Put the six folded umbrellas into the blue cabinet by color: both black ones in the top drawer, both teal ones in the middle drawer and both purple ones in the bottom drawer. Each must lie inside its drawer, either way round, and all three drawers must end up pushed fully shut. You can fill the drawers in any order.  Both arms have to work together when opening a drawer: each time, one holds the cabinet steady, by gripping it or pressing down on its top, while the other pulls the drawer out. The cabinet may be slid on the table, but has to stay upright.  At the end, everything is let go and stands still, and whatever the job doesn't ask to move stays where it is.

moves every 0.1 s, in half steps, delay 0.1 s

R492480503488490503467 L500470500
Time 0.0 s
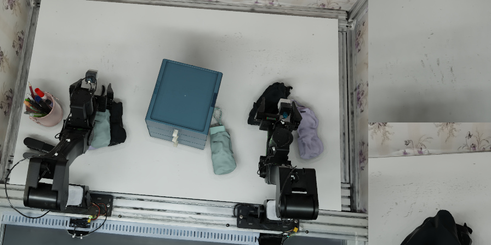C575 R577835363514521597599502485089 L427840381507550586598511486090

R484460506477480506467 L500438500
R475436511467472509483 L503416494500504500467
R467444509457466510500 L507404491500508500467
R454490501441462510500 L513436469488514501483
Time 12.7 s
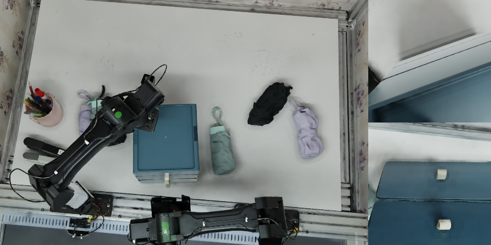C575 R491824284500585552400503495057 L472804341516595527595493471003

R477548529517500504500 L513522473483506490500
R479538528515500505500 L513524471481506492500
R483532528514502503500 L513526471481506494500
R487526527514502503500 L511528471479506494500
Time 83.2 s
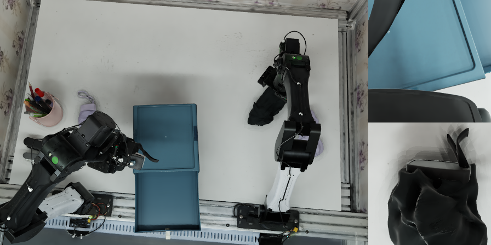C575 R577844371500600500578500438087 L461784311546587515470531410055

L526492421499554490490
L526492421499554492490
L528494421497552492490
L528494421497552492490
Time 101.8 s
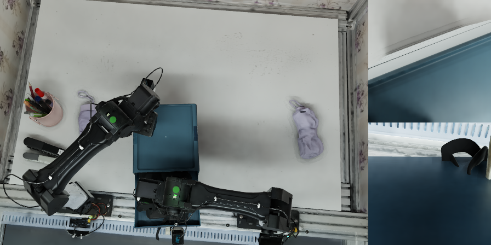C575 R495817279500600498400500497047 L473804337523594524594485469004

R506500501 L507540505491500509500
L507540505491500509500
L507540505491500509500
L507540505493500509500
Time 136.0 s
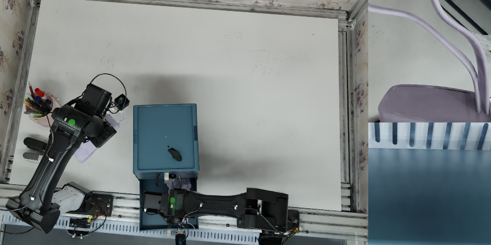C575 R496853279500600504400501495047 L442803332510598517566506425048

R507502511506504499490
R507502511506504497490
R509500507
R507498505
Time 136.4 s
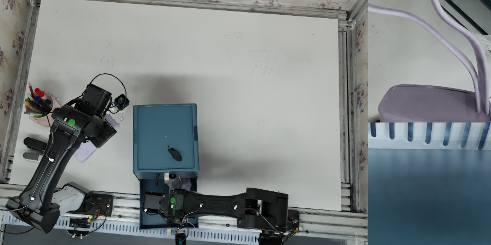C575 R496853280500600506400500496047 L442803332510598517566506425048

R506498503
R506498501
R506498501
R504498502
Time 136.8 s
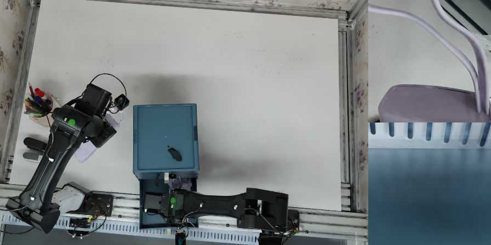C575 R496853280501600507400501497047 L442803332510598517566506425048

hold
hold
hold
hold
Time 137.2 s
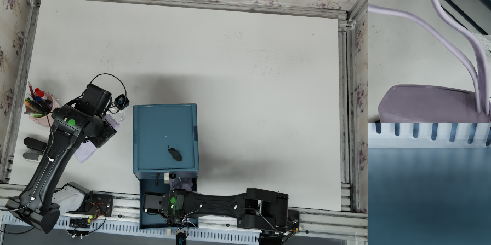C575 R497853280502600507400502497047 L442803332510598517566506425048

hold
hold
R498498498500498502516 L510488483506514497490
R498498498500498502516 L521476466509530493490
R498500500500500502514 L527466451515542490490
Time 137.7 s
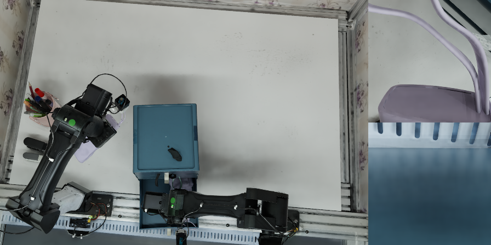C575 R497852281502600508400502497061 L443803331511598518563507422048

R498502498 L528458443519546486490
R499476492 L530458439518548484490
R499446490 L530462439515548486490
R497446490 L524474457509536489490
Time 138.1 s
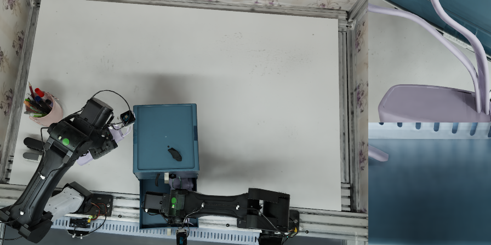C575 R497851281502600509400502497062 L447797324521595524546512412048

R499432490 L524474457507536491490
R509430487 L529470453507540489490
R509446487495498494500 L526470459507534489490
R533450487494506499500 L522466460507532487490
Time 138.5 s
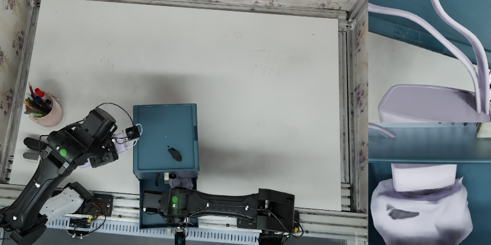C575 R496840281499600510400500498062 L451796318527594521529513405048

R561458486494514497500 L522466462507530487490
R581454484492520499500 L528466455507536487490
R565468485492518497500 L520470464505528487490
R565472487489524495500 L522472460503530488490
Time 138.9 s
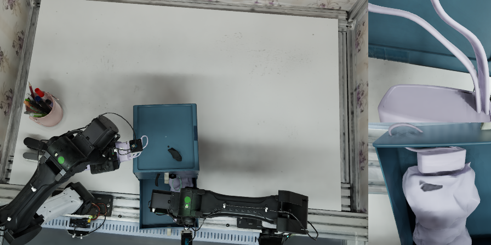C575 R503831280497599510400496503062 L454793312532593518515514402048

R568474493489532495500 L525474453503534490490
R566476493490534497500 L527474451503534490490
R568470495488540501500 L531476445501538488490
R566470497488544501500 L532478438501542488490
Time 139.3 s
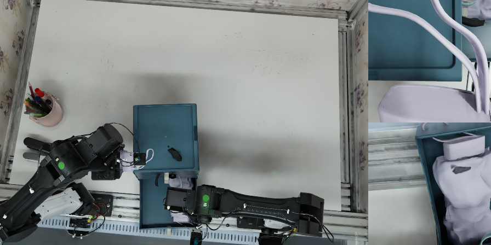C575 R512825280496600508401495516062 L457793306536593513499514401048

R562474502486550501500 L537476428501550488490
R556476500488552503500 L536476422499552488490
R544480501488554503500 L534474422499550490490
R534484503488554505500 L534476422497550490490
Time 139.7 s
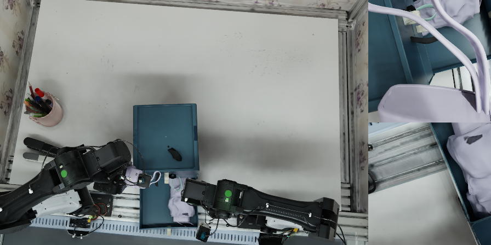C575 R521818282493599507409491540062 L462792295539592503474514405048

R525486506488554505500 L534478422495550492490
R517484508491554509500 L534480422495550492490
R509482509491554511500 L532486422495550494490
R503478510493554513500 L532494422496550496490
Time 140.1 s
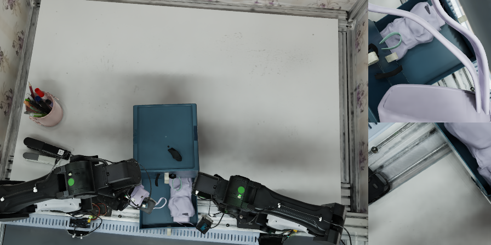C575 R527816284492599508423489563062 L467792283537593491449512415048

R497476510495554515500 L531506430498550498490
R493476513495556515500 L531514434498550498490
R492478519497556514500 L528524443498550502490
R491478527499558514500 L523538447499552506490
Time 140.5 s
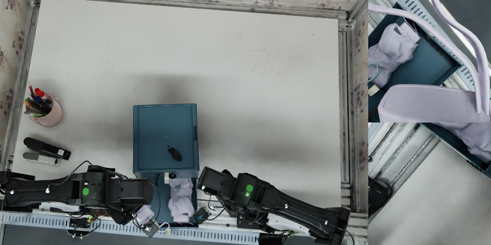C575 R528813286489599509443486581062 L471795273529594483428510431048

R491478533501556514500 L518550456499552510490
R490478539503556514500 L514554460499552510490
R494476543505556514500 L515556466497554508490
R499474546505556514500 L515560470497556506490
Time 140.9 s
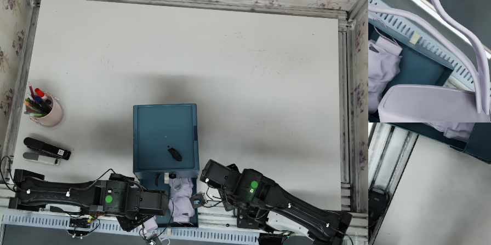C575 R529810291487598513468483593062 L473804268516596479413504450048

R503470550507556513500 L515566474494558505490
R506468554507554511500 L518568476492560503490
R511464563505540510500 L520562482492554499490
R514462575503526506500 L525556489490550497490
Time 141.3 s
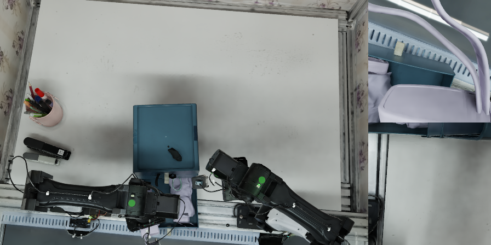C575 R531805298487597520496479598062 L475816266504597477403498474048

R514462581502512504500 L525552493489546495490
R502476556 L519532494489532495490
R499478552500490502500 L508544499489520495490
R502474556498486504500 L502556504488510497490
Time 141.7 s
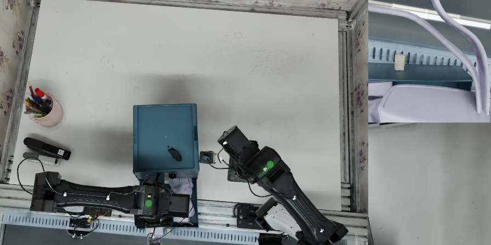C575 R537800309490597524510477597062 L479825266500597476400499494048

R506464574498490504500 L497574510488506499490
R500474560498488504500 L503554506488504497490
R489488533498486504500 L508554503487504493490
R485500512498486504500 L510560503485504493490
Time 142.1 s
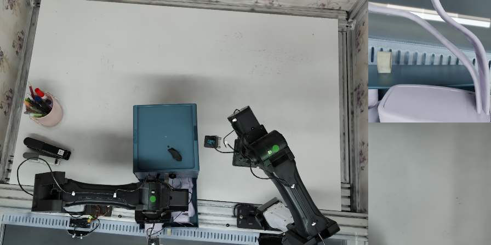C575 R540795318490597524510477597062 L478836269499597474400498496048

R485500508499490506500 L506550523492502497490
R483500508499492506500 L504532544496502498490
R483500510501494506500 L508512556500502496490
R483500510501494506500 L500510558504504498490
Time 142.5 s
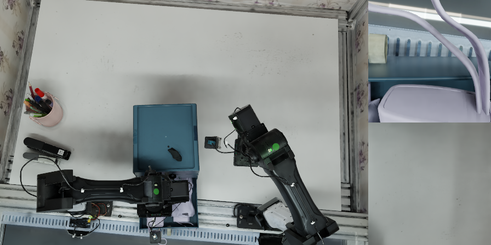C575 R540795318490597523507478597062 L479844276501596472400500494048

R485500512501496506500 L492510543504506500490
R487498511 L490518523512508503490
R491498509 L489528515523502506490
R495498507 L487534513529500507490
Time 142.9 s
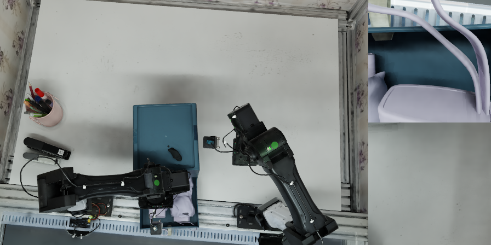C575 R538795319488597522505479598062 L480846280503597477400502497048

L489532507529498507490
L493526507527496505490
L495516509518494502490
L495514509518494502490
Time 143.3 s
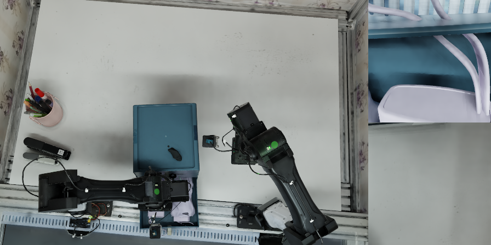C575 R537795319486596523505478597062 L479850281501599490400501499048

L495514509519496504490
L495518507522496504490
L495518509521496504490
L493514509517496504490
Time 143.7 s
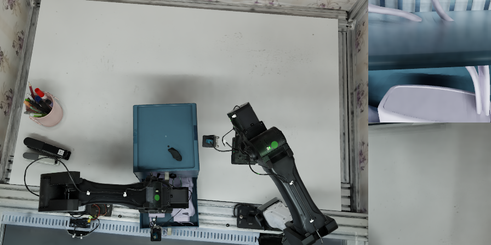C575 R537795319486596523505478597062 L479852281501600498400501499048

L493506509510496503490
L493502507506496503490
L491502507504496504490
L490502505504498504490
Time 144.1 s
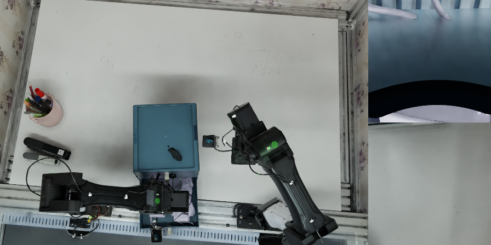C575 R537795319486596523505478597062 L480854281502600501400502498048

L490502505504498504490
L490500505504498504490
L490500505
L492500503
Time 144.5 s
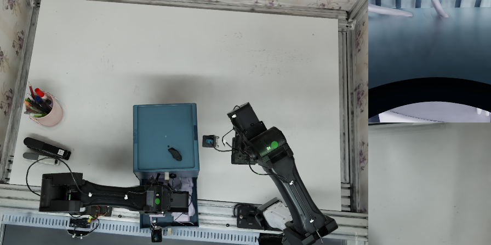C575 R537795319486596523505478597062 L479854281501600502400502497048

L492500503
L494498501
L496500500
hold
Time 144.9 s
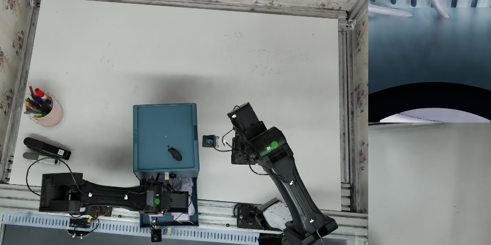C575 R537795319486596523505478597062 L479854282500600503400501497048

hold
hold
hold
R485500508494516501460 L500498500500500500516
R468502517490530503460 L500500500500500500516
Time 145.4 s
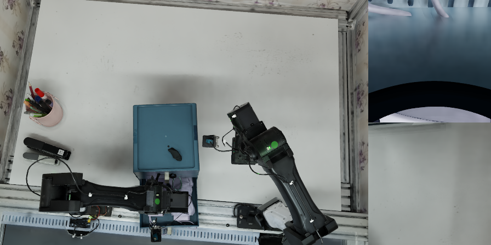C575 R537795319487597523506478597052 L478854282500600504400500497048

R452502525486544505464 L500498500500500500514
R444506526485552508484 L502500496
R446504524487556509494 L503470492
R448502523487558511500 L505440487
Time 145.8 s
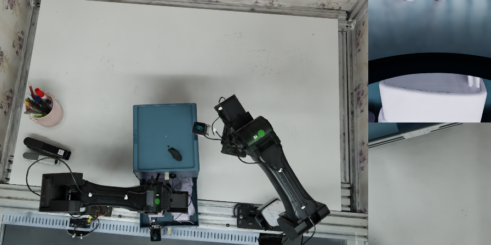C575 R530796324488597519524484596003 L478854283499600506400499497062

R463500516491544509500 L507438487
R461498516491544509500 L507424487
R455496515491544513500 L499420486
R461496512493536511500 L497436488
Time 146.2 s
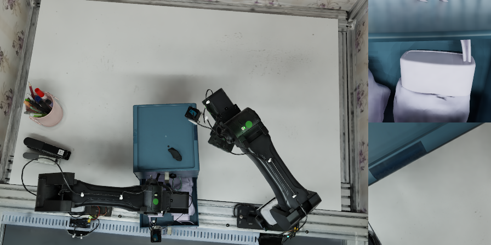C575 R524795328488598518548490587003 L479844282500600506400500497062

R463496512493534511500 L510456463504500502500
R461492512495534513500 L516480438512500503500
R455488515495534515500 L528490421520500502500
R453490513493536515500 L536498424524494502500
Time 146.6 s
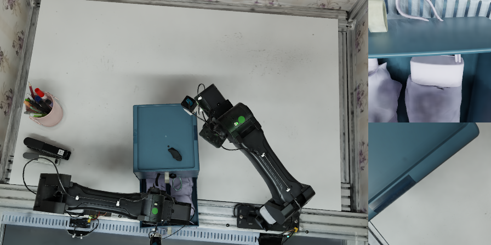C575 R519794330486597518560493580003 L480838275500600509400500501062

R453490515492538517500 L539498430528490501500
R453492513491536515500 L539498434528488499500
R453492513491538515500 L531522445524488498494
R451494513491538515500 L522548458520488498494
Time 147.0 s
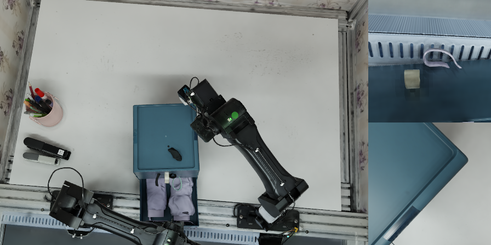C575 R513792333483597520573499568003 L486839261499598522400499501061

R455496511491536515500 L515560468516490498500
R451502515489540515500 L516566498516492496500
R444506518489546515500 L515566529517496494500
R453508515491536513500 L512550535514496495500
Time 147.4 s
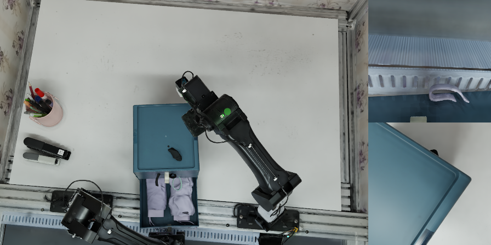C575 R507791336480596521584506554003 L487847257497595531400497499057

R453524513491536511500 L512532555518498496500
R453536517491540511500 L517516571522498496500
R452538519493536509500 L512510573522500498500
R462548518494526505500 L507506588528500499500
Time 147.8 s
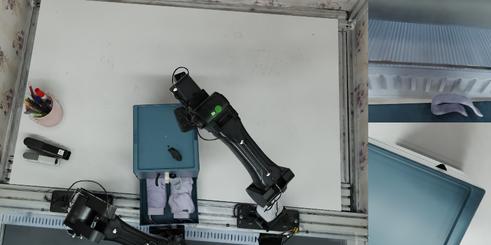C575 R502794338479596520592512537003 L487852264497593538400499496057

R473552513498514504500 L506502596532502501500
R483544508500508504500 L505498586528504499500
R484526506505504506500 L503496592528504499500
R484502506509502509500 L504494594528504499500
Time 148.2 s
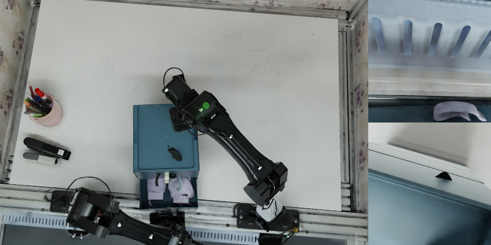C575 R500804339482597516595512529003 L487853276496587549400498495057

R486504503507502507500 L506490582524504498500
R486512503505500506500 L508488578520504498500
R488518503 L507488570516506496500
R488524503 L507488566514506497500
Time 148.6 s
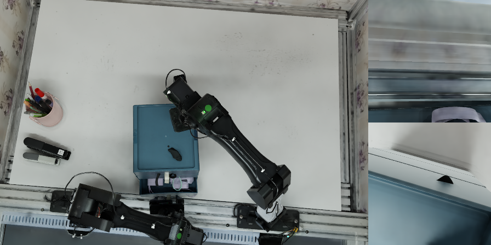C575 R499804339479596519595514529003 L486854288495582557400497495057

R488524503 L509488549512504497500
R488528503 L508488541510504497500
R488532503 L508490537508504497500
R488534501 L506492538508504497500
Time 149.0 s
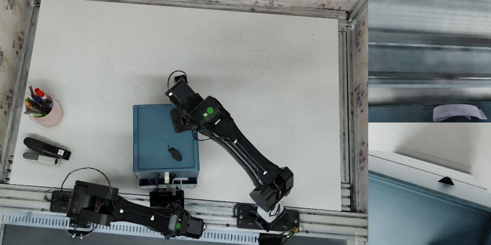C575 R499804339478595521594516529003 L486853294496580559400498496057

R488536501 L506490538508502497500
R488538501 L505490534508502497500
R488540501496500496500 L505490532506502497500
R488542501495500494500 L505490532506502495500
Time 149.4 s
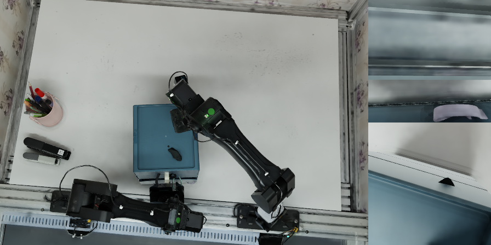C575 R499804339476595522594516530003 L486853297495580560400497496057

R490544501493500495500 L507490529506502495500
R490544501493500495500 L506490523506502495500
R490544501493500493500 L506490519506502497500
R490544499493500493500 L506492519506500497500
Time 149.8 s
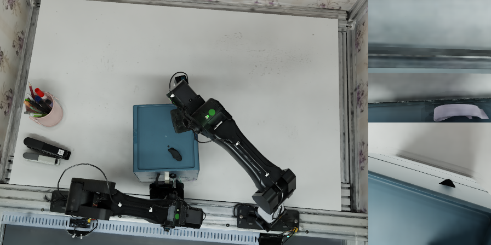C575 R499804339476594523594517530003 L486853299496580560400497497057

R490544499493500493500 L506492517508500495500
R490544499493500493500 L506490517508500495500
R490544499491500493500 L506490517508500495500
R492544499491500493500 L504490518506500495500
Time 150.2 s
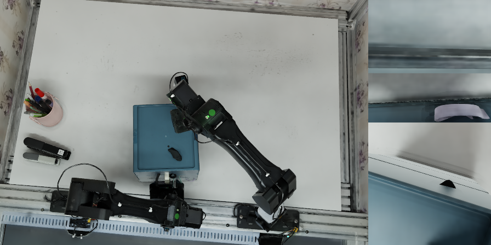C575 R499804339475594524594517530003 L486853299496580560400497498057

R492544499491500493500 L504492518506500497500
R492544499491500493500 L504492518506500497500
R492544499491500493500 L504492518508500497500
R492544499491500493500 L504492518508500497500
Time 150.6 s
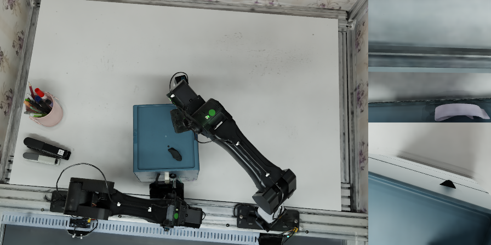C575 R499804339475594524594517530003 L486853299497580560400498498057

R494518499491500493500 L503492488508500497500
R496494498491500493500 L502492458508500499500
R500468498493500493500 L499492430508500499500
R502470496495500494500 L497498436
R518448480498500498540 L467478437500496502514
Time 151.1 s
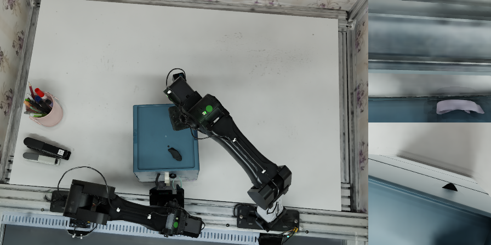C575 R498801340477595522594516529003 L487852294500578562400501500057

R533436464498500498540 L437454438500492504514
R536440462500500498540 L434444446498494504507
R534456460500498500528 L441444456496494502500
R532476463500498498518 L451456475494492505500
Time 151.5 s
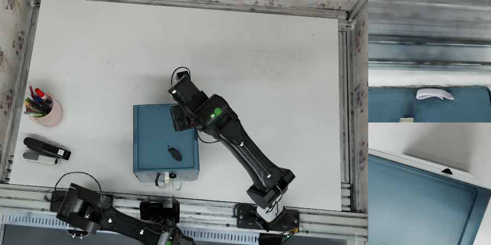C575 R501792337476594523594517530059 L481846285501577564400501501070

R527478467 L460470480495492507500
R519480474502500502500 L466476479495494507500
R516484480 L472480479494496505500
R514488482 L476480478494496503500
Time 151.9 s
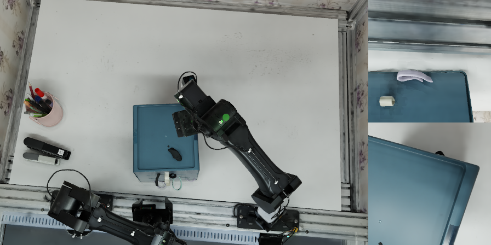C575 R505789333476594523594517530070 L476842284499576564400500498070

R513488485502498502500 L478480478494498503500
R513488485 L478482480494498505500
R513486485 L480482480494498505500
R509488487 L484486482494498503500
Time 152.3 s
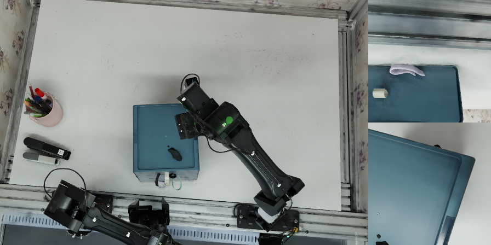C575 R506788332476594523594517530070 L474839284499576565400501498070

R507490491 L488490483494498503500
R505492493 L490492483494498503500
R503492494 L490494485494498505500
R503492494 L492494485494498503500
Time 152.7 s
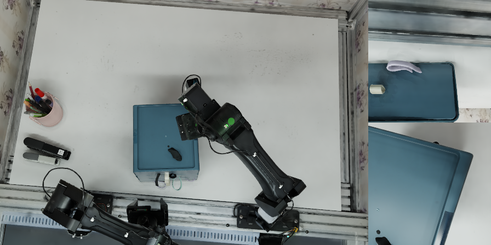C575 R507787331476594523594517530070 L473838283499576565400501497070

R504492496 L492494485494498503500
R502494496 L495496486494500503500
R502496496 L493498491
L496500496
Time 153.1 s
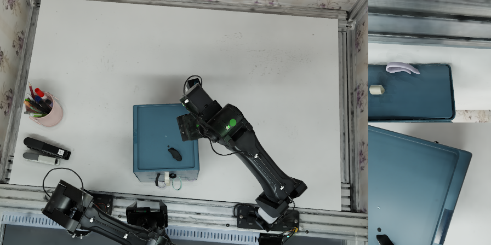C575 R507786330475594524594517530070 L473838282498577563400500497070

hold
hold
hold
hold
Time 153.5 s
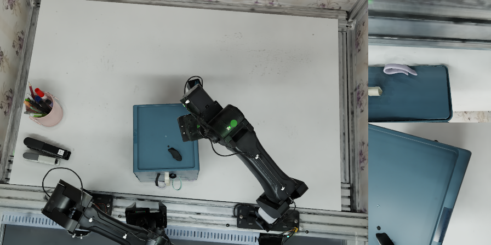C575 R508786330475594524594517530070 L472838281497578562400499497070

hold
hold
hold
hold
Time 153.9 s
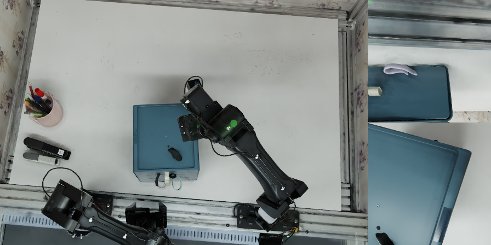C575 R508786330475594523594517530070 L472838281497578562400499497070

hold
hold
hold
hold
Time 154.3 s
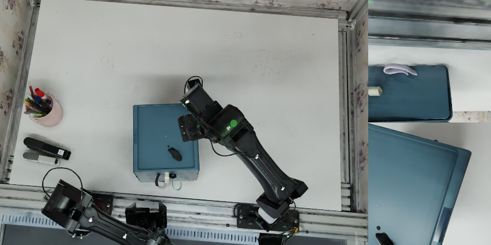C575 R508786330475594523594517530070 L472838281497578562400499497070

hold
hold
hold
